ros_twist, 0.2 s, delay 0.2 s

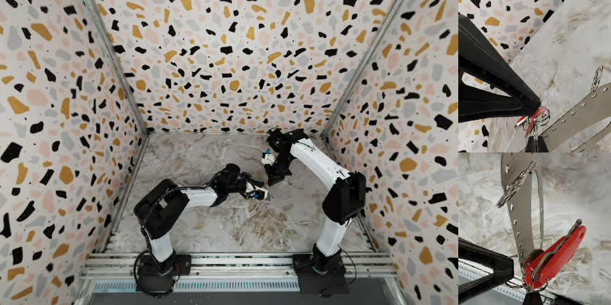R 276 -122 172, -18 22 -96, 25 -93 -26, 1. L 283 -88 156, 25 -92 -30, -62 9 -78, 2. Camera -144 77 874, 64 -3 -76, -1 -100 3

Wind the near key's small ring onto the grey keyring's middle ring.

right_twist: {linear: {x: 0.000, y: 0.000, z: 0.000}, angular: {x: 0.00, y: 0.00, z: 0.00}}
right_gripper: {position: 0.000}
left_twist: {linear: {x: -0.001, y: 0.001, z: -0.003}, angular: {x: 0.00, y: 0.00, z: 0.00}}
left_gripper: {position: 0.000}
